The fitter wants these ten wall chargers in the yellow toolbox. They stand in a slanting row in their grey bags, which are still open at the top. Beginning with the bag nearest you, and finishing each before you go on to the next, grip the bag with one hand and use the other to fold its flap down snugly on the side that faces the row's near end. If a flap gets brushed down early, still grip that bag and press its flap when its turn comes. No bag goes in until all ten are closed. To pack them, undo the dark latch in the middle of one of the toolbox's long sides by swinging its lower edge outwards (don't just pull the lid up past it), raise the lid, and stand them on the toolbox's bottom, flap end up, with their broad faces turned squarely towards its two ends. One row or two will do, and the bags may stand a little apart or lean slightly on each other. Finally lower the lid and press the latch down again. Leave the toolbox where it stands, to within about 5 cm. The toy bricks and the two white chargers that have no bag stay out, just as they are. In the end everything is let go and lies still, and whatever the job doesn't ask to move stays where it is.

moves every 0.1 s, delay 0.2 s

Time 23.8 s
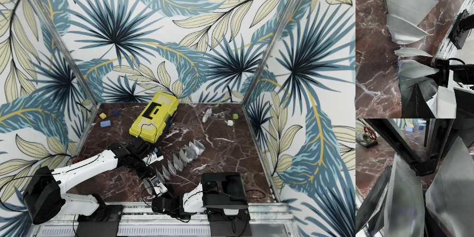C552 R471715310449552568579499561021 L471697314550586487552458425000

L488504490500501500500
L492505493
L496506497498502502500
L499505499498502502500
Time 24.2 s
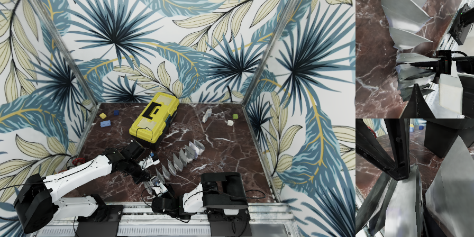C552 R471715310448552568579499561021 L467698311550586487551459425000

L500506500497502503500
L501504501498502502500
L501501501
L502500502
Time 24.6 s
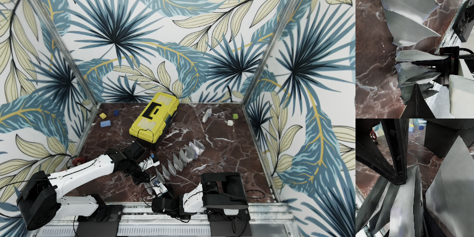C552 R471715310448552568579499561021 L466701310547587484551458425000

L503499504499501502500
L503499503
L502497503
L501495502
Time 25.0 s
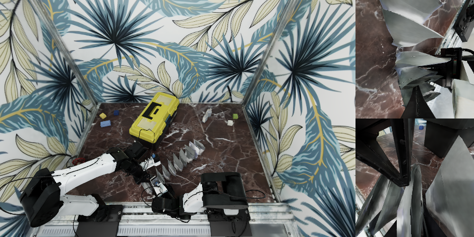C552 R471715310448552568579499561021 L467702311547587483551458425000

L500495502
L501495502
L501495502
L500496502
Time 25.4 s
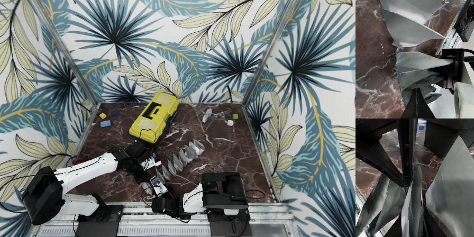C552 R471715310448552568579499561021 L467702311546587482551458425000

L500498502
hold
hold
hold
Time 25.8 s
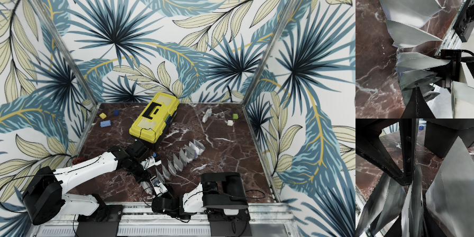C552 R471715310448552568579499561021 L467701311546587483551458425000

hold
R500501500499499500514 L498495500501499499500
R500501500499499500513 L495491500503498497500
R500501500500499500510 L495481499505496494500
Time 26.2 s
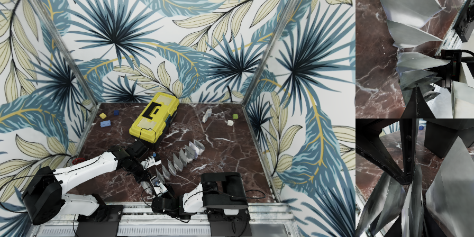C552 R471715310448552568579499561022 L467701312546587483551458425000

L495472498508494491500
R507499497 L493475495507494491500
R513497494 L491483492504493493500
R519492485 L488495487499495498500
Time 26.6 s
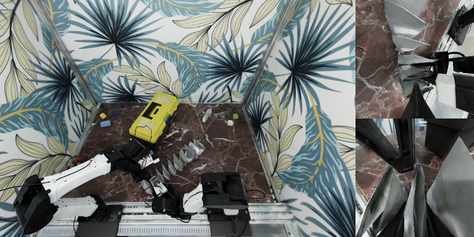C552 R471715309447552567579500561032 L467694312553585491549461422000

R521486480 L486501483495498501500
R521484481 L484505482496498501500
R523487485500504499500 L483507482497497499500
R513493485501505498500 L484508482499497498500
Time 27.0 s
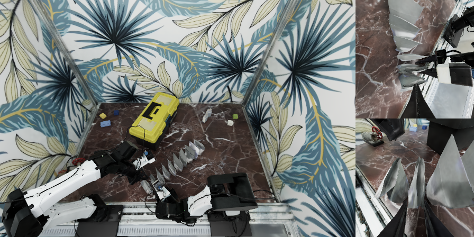C552 R475712302444552564576501565032 L464690310556583495550462423000

R503496484501505497500 L487507486499497498500
R497498488502505498500 L491507489498498498500
R491498493502505499500 L494509492497499499500
R492501497502505499500 L496510493496500500500
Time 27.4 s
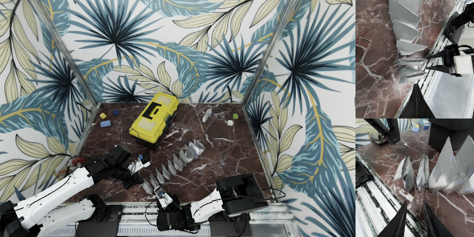C552 R475710295444553564576502565032 L459691306557582498551462423000

R491501497502504499500 L497509493496500500500
R492499498502504499500 L498508493497501500500
R494499502502503500500 L498507493497501500500
R496500506502503499500 L499506494497501499500
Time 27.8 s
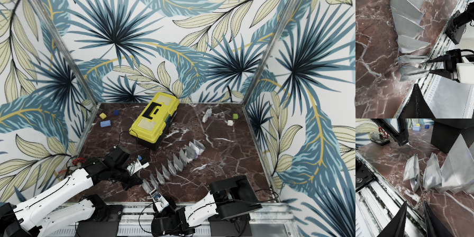C552 R472711293446554565577501564032 L458692306556583497552462424000

R496501508503503499500 L499506494
R494501510502503500500 L499506494
R492500510502502501500 L499506494
R493498509502502501500 L500503496
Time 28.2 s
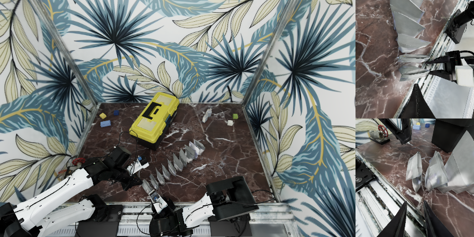C552 R471713293447554565577500563032 L458693305556583496552462424000

R494497505 L501500498
R496497503
R497497503
R497497503
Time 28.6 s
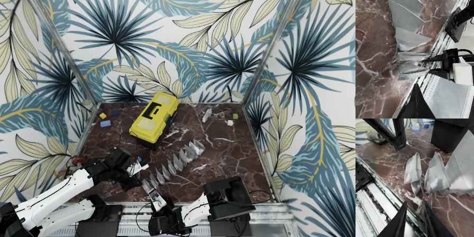C552 R470713295447553566578500563032 L458694304556582494551460424000

R497497503
R497498503
R499499503
R501500503
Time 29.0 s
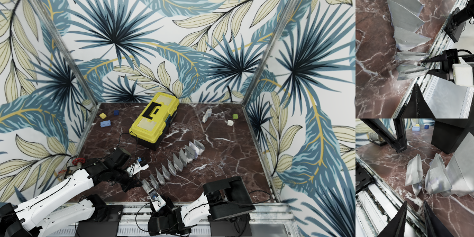C552 R469713295446553566578501563032 L458694304557582494551459424000

R502500502
R502500502
R502500501
hold
hold
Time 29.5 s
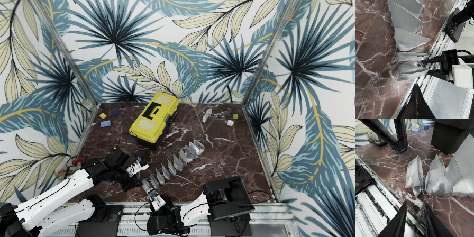C552 R469713295447553566578500562032 L458694304557582494551459424000

R496502506
R492504511
R488505513
R486503509
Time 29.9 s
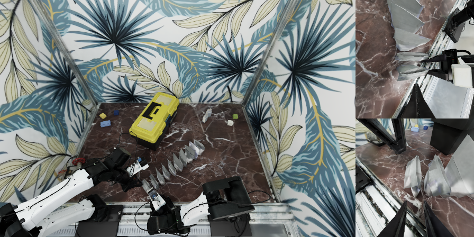C552 R470713298449553568579498561032 L458694304557582494551459424000

R484501504498497503500
R485500501497497503500
R486501501497497503500
R487501501497497503500
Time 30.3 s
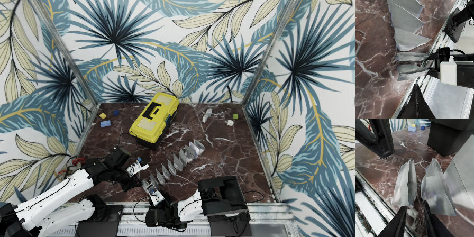C552 R468715302451552570580496560032 L458694304557582494551459424000

R487502501498497503500
R488502501498497502500
R490501499498497502500
R492499497497497503500
